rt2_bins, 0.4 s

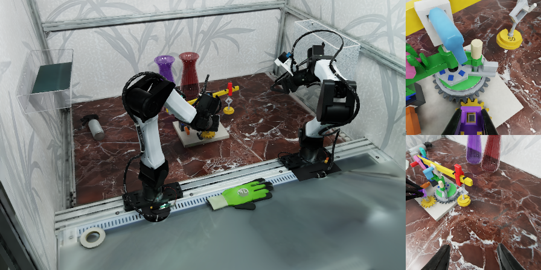R 235 -266 221, 64 58 -50, 67 -74 0, 51. L 257 15 86, 73 -39 -56, -48 -88 -1, 22. Camera -805 397 861, 76 -26 -60, -32 -95 0

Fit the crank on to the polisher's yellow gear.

0 128 128 128 128 128 128 114 128 128 124 128 128 128 255
